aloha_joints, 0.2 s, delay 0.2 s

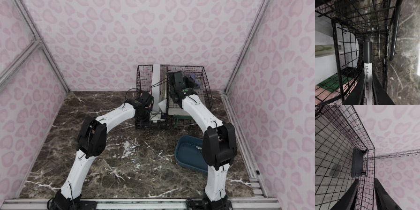R joints 19 110 100 -22 49 -45, 538 -248 277, 78 -51 -36, 10 -46 88, 30. L joints -36 137 118 -46 6 58, 454 -35 43, 27 -32 -91, -95 3 -30, 16. Camera -127 -62 879, 65 -1 -76, -1 -100 1
[-0.621, 2.393, 2.053, -0.795, 0.096, 1.016, 0.18, 0.336, 1.918, 1.738, -0.378, 0.847, -0.793, 0.34]

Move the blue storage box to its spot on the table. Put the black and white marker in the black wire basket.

[-0.622, 2.404, 2.077, -0.827, 0.078, 1.011, 0.00, 0.334, 1.920, 1.739, -0.354, 0.828, -0.777, 0.34]
